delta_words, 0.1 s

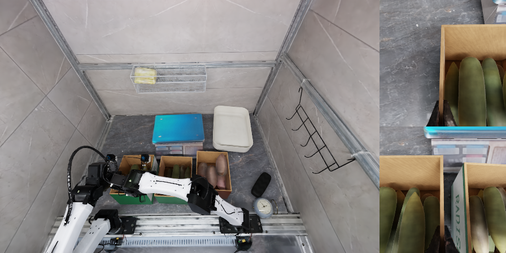R -209 764 314, 5 76 65, 100 -5 -1, 4. L -376 771 313, 0 79 61, 100 -1 2, 5. Camera 913, -1 78 63, 100 2 0

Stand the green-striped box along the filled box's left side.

R left 7 up 11 away 19 tipaway 9 cw 2 tipleft 5 close 4 L up 20 away 34 tipaway 14 cw 3 tipleft 1 close 5
